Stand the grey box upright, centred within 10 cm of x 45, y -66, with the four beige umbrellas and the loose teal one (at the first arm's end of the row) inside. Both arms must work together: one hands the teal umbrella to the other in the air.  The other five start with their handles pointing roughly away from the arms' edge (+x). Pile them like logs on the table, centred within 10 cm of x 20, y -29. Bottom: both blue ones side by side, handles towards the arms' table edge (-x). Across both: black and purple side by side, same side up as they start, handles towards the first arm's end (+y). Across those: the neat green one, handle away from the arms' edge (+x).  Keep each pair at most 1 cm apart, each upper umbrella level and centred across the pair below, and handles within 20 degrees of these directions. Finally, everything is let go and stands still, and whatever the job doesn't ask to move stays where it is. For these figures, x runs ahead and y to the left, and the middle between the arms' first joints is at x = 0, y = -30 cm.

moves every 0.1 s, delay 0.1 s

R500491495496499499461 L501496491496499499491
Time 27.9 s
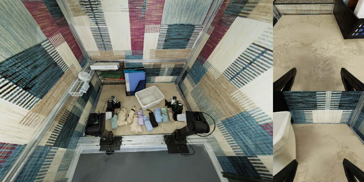C551 R595696378492525597600501508090 L439708375500553585600499501089

R500482491491498498461 L501492481491499499491
R500468486486496496480 L502485470486498498495
R499463484482495495500 L502480463483497497500
R499484484479495497500 L502487470484497497500
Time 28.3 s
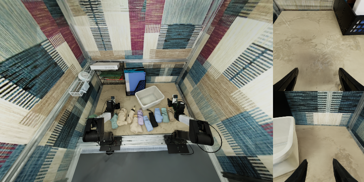C551 R595685377491527596600498510051 L439705369500559581600498502081

R494504484473494497500 L501492465481496497500
R491514486468494498500 L501497458476496498500
R491509489473494498500 L500496462479496498500
R485502500476494497500 L500491459480496498500
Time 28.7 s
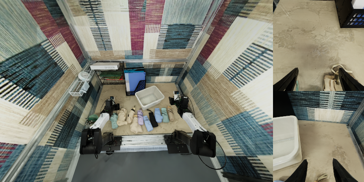C551 R595677375489544589599496514051 L440700360500571570600495504081

R478508508474492497500 L500493454477495498500
R481511508478493497500 L500495460480496499500
R482509513479494497500 L500496458480495499500
R480508516478494496500 L500499453478495499500
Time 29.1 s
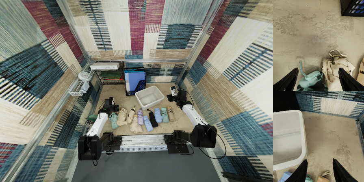C551 R589677379484561577598498522051 L441697349501582557600494508081

R481505516482495497500 L499499460482495500500
R480504517481494497500 L499497458481495500500
R480506515479494497500 L499498455480494500500
R482504515482494497500 L499497462483495500500
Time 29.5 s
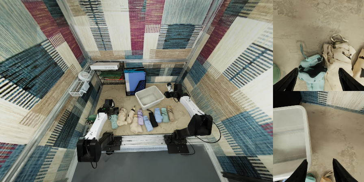C551 R583678387482574564596499528051 L442698338500591540599494512081

R480506514482493498500 L499496464484495501500
R482508508480493498500 L499496467486495501500
R482505512481493498500 L499495469487496501500
R487507503485495499500 L498495478491497501500
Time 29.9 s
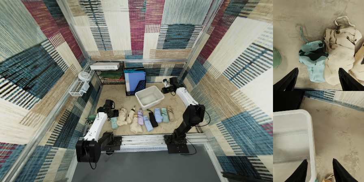C551 R577677396480583552594502534051 L443698328500597526599496516081

R489508496486495499500 L497494483494497501500
R490507495486495499500 L498494488496498501500
R487504502488495500500 L498493490497498501500
R487505501489495500500 L498493492497498502500
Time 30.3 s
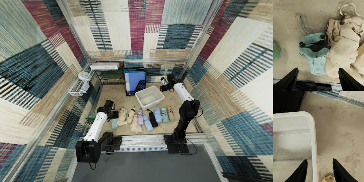C551 R574677400479588543593504537051 L443698323500598519598497518081

R489508496489495501500 L498493493498498502500
R491506495490496501500 L498493494
R491505496491496501500 L497494495
R490505497491496501500 L497494496
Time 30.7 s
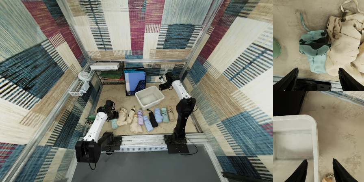C551 R572678402479591537592505540051 L443698322500599517598497519081

R489505497491496501500 L497494497
R491506495492497501500 L497494497
R493507492493497502500 L498494497
R494506490494498502500 L498494498
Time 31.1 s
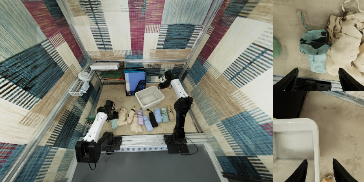C551 R570678404479592533591507541051 L443698322499599517598498519081

R495505493495498502500 L499496498
R495504494496498501500 L499498499
R495504495496498501500
R496504496497498501500
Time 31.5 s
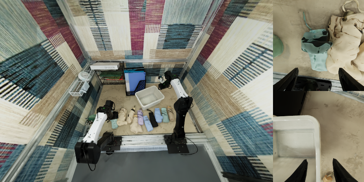C551 R570678403478593531591508541051 L442697321498599517598499520081

R497503497
R498502498
hold
hold
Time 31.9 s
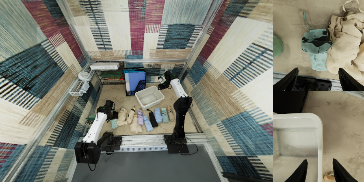C551 R569679402477593528590510542051 L442696321498599517598499520081

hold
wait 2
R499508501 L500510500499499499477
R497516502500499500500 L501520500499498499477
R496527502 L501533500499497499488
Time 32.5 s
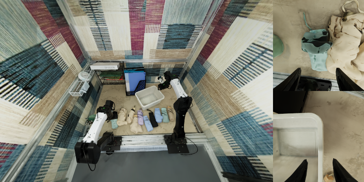C551 R569680402477593527590510543051 L442697321498598517598499520064

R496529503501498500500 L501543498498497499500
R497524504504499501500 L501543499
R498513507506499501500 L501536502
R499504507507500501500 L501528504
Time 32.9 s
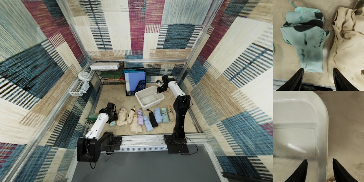C551 R568694400477595521589512543051 L442708320497599514597499523058

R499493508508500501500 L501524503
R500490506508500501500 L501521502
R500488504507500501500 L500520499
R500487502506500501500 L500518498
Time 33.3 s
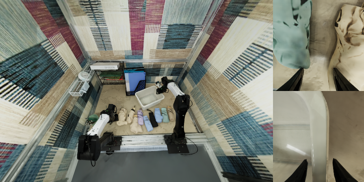C551 R568699401477595522589512544051 L442714322498599516597499523058

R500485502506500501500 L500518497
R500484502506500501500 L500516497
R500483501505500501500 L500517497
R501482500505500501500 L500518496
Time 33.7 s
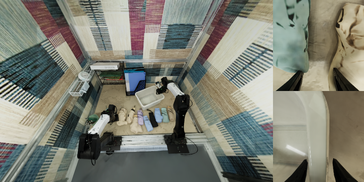C551 R568700402477594523589511544051 L442716322498598517597498523058

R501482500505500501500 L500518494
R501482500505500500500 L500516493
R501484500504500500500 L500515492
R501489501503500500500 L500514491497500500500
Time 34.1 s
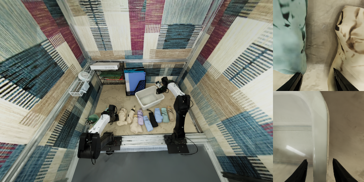C551 R567697402476594526589511544051 L442717323498598519597498523058

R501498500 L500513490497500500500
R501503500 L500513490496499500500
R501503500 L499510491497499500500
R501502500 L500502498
